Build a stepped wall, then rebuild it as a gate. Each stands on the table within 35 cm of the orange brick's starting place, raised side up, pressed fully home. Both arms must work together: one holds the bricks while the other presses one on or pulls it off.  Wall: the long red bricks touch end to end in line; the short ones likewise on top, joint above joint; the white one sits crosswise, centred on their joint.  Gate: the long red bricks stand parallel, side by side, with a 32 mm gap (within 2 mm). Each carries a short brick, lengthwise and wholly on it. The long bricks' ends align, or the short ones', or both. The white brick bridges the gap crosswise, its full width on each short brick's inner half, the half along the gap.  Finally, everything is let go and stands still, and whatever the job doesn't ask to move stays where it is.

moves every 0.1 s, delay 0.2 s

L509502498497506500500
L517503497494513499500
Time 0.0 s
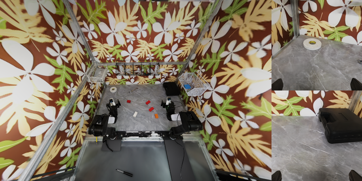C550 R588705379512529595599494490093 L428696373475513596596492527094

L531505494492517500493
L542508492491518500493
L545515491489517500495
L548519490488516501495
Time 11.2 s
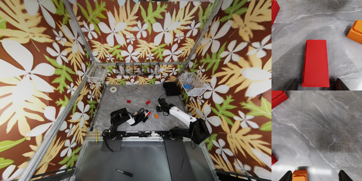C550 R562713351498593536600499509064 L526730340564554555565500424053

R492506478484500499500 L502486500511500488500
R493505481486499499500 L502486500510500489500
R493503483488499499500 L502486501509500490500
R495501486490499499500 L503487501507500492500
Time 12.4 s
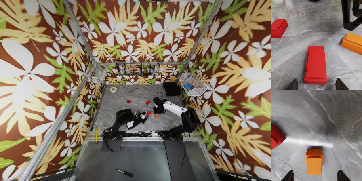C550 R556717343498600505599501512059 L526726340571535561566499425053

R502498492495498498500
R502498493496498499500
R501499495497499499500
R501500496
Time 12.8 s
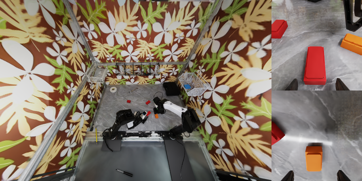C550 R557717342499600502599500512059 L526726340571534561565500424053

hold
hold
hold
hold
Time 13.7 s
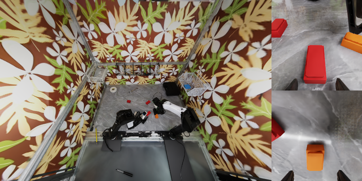C550 R556719340500600500599500516059 L526727340571536561565501424053

R500523503502502501500 L507497507
R500519502502503501500 L505497506
R501515501 L504497505
R501511501 L504496505
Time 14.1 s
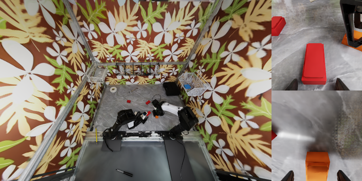C550 R556726339501600499599500516059 L527729340570536561565501424053

R501509500 L504496505
R502508499 L503497504500501498460
R503507497 L502498502500501499460
R504506497 L501499500500501499464
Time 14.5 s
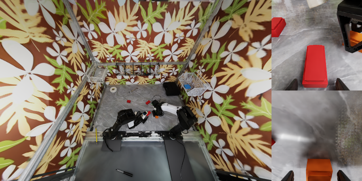C550 R555728340500600501599500516059 L527728341571535561565501424044

R504506496 L501499500500501500470
R504505496 L501499500500500500470
R503504497 L500499501500500500470
R502502499
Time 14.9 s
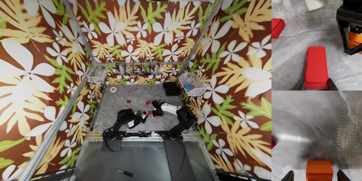C550 R555729340499600501599500516059 L528728341572535560564500423031

hold
R501501500500500500460
R501500500500500500460 L500500500
R500500500500500500460
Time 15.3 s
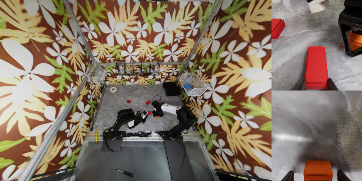C550 R556730339500600500599500514041 L528728341572535560564500423031

R501500499499499499470
R501500499499499499470
R501500500499500499471
R500496500499501500490
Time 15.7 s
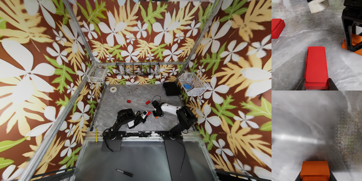C550 R555730339500600501599500514030 L528728341572535560564500423031

R500491500499503500490
R499480501499511500490
R496470504500519500490
R494460508502524501490
R494455507503527501490
R495456505502529501490
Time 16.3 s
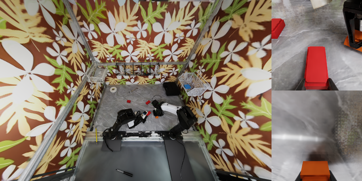C550 R556727339501600498600499504029 L528728341572535560564500423031

R494459504501529500490
R488469508500529500490
R483477512500529500490
R478488517500530500490
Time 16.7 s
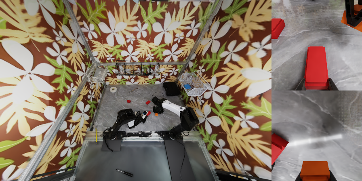C550 R554715342500600500597500477029 L528728341572535560564500423031

R476496519499530499490
R476502519499529500490
R478504518501527500490
R483503513501522501490
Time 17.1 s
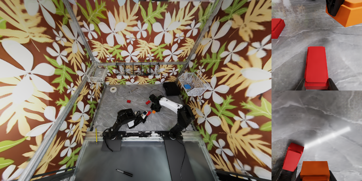C550 R547713348500600499588499452029 L528728341572535560564500423031

R486502512502523501490
R487502512503525501490
R487502509503519501490
R488503505503512501490
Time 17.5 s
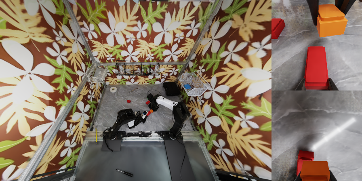C550 R544716351501600497574497433030 L528728341572535560564500423031

R488502502503506502490
R491500502503503501490
R492502500
R494504498
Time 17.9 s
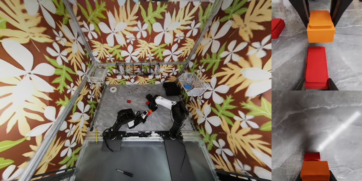C550 R541717352500600499565499424030 L528728341572535560564500423031

R495505498
R496506497
R497504498
R498502499
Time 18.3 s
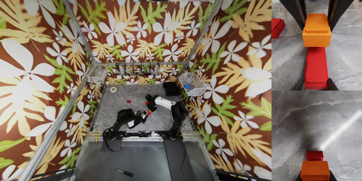C550 R540718351500600500564500423030 L528728341572535560564500423031

R498501499
R499501499
hold
hold
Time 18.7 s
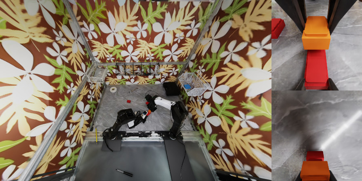C550 R539719351500600500564500423030 L528728341572535560564500423031

hold
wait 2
R499503499
R497506498
R495508496500500501490
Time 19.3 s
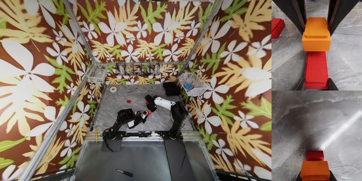C550 R539719351500600500564500423030 L528728341572535560564500423031

R496506498
R496505499
R494505499
R495504499
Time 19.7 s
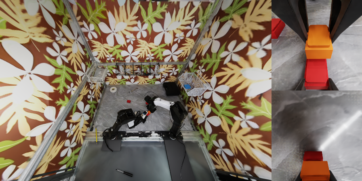C550 R538721350500600500564500423030 L528728341572535560564500423031

R495503498
R496502499
R497501499
R498501499
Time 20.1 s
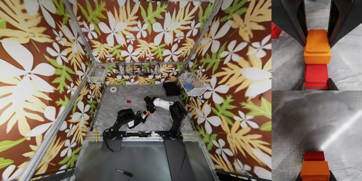C550 R537723349500600500564500423030 L528728341572535560564500423031

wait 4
R499502499
R498504498
R498505497
R497504497
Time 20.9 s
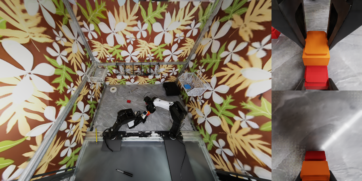C550 R537723349500600500564501423030 L528728341572535560564500423031

R497502499
R497501499
R498503499499499501490
R499505498498499500490
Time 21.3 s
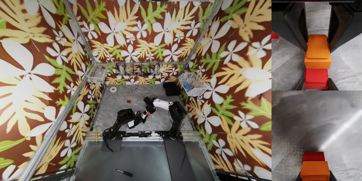C550 R536724348500600500564500423030 L528728341572535560564500423031

R499505497498497500490
R499505497498495500490
R498505497498500500490
R497505496498505500490
R496505496498500500490
R496505496498494500490
R496505496498498500490
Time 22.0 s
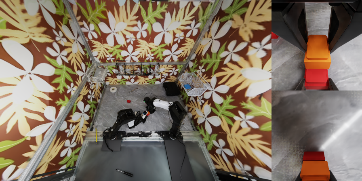C550 R536724348500600500563500422030 L528728341572535560564500423031

R496506495498503500490
R496506495498500500490
R497506495498494500490
R498508494498498499490
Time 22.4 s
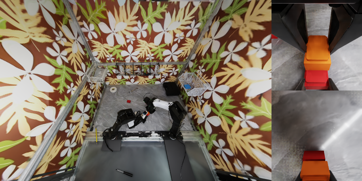C550 R536724348500600500563500422030 L528728341572535560564500423031

R500508494497502499490
R501509493497500499490
R501510493497496499490
R502511493496498499490
